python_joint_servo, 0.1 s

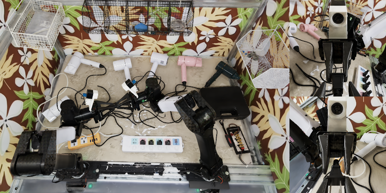R joints 38 123 68 53 -73 22, 271 119 164, -37 93 -1, 85 34 -41, 24. L joints 2 78 14 57 71 -18, 260 153 169, 35 -93 -5, -84 -34 41, 35. Camera -119 -17 898, 52 2 -86, 2 -100 -1
right.servo_j([0.662, 2.149, 1.180, 0.934, -1.278, 0.383])
right.gripper.move(0.024)
left.servo_j([0.033, 1.360, 0.247, 0.995, 1.234, -0.310])
left.gripper.move(0.035)

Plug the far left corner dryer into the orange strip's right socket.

right.gripper.move(0.000)
left.gripper.move(0.032)
